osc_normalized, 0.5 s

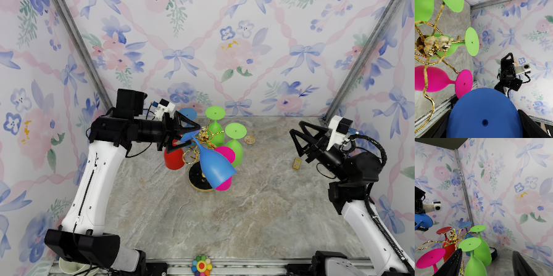R 330 -206 394, 71 67 24, 71 -67 -21, 60. L 302 116 403, 22 -90 -38, -3 -40 92, 74. Camera -110 62 902, 62 1 -78, 1 -100 -1

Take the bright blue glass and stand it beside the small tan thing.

[-0.021, 0.183, 0.274, 0.071, -0.281, 0.247, -0.30, 0.299, -0.267, 0.093, -0.520, 0.208, 0.412, -0.38]
